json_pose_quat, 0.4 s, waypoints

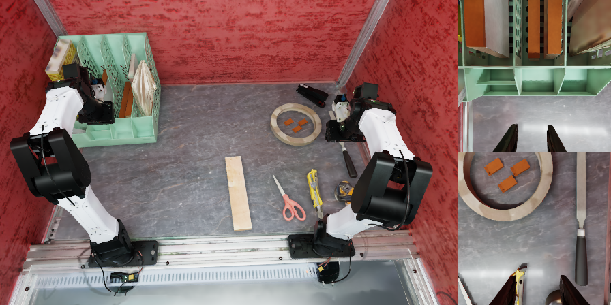R 325 -386 152, 36 -1 -93, -1 -100 0, 40. L 415 387 162, 37 1 -93, 5 -100 0, 27. Camera -164 -1 848, 53 -3 -85, -4 -100 1
{"right": {"position": [0.325, -0.386, 0.152], "rotation": [0.002, 0.983, -0.007, 0.185], "gripper": 0.040}, "left": {"position": [0.415, 0.387, 0.162], "rotation": [0.002, -0.982, -0.024, -0.190], "gripper": 0.027}}

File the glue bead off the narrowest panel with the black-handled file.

{"right": {"rotation": [0.003, 0.983, -0.007, 0.186]}, "left": {"position": [0.415, 0.387, 0.159], "rotation": [0.002, -0.982, -0.024, -0.186]}}
